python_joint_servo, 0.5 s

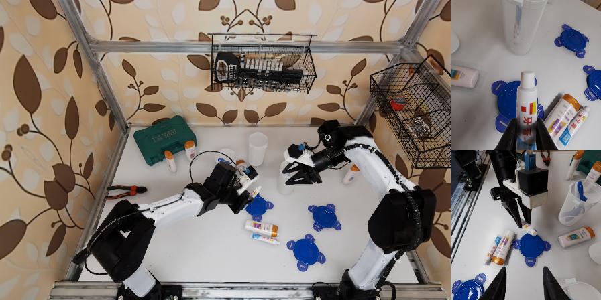R joints 7 103 93 -80 -52 -84, 312 -131 214, -10 79 -61, 100 7 -7, 39. L joints -40 93 55 -7 20 6, 291 -12 112, 28 -69 -67, -84 -51 17, 20. Camera -119 61 887, 63 1 -78, 0 -100 -1
right.servo_j([0.124, 1.791, 1.627, -1.394, -0.908, -1.473])
right.gripper.move(0.039)
left.servo_j([-0.705, 1.621, 0.957, -0.127, 0.354, 0.109])
left.gripper.move(0.020)

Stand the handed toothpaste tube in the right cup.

right.servo_j([0.134, 1.763, 1.639, -1.378, -0.924, -1.482])
left.servo_j([-0.655, 1.685, 1.054, 0.004, 0.648, 0.364])
left.gripper.move(0.015)
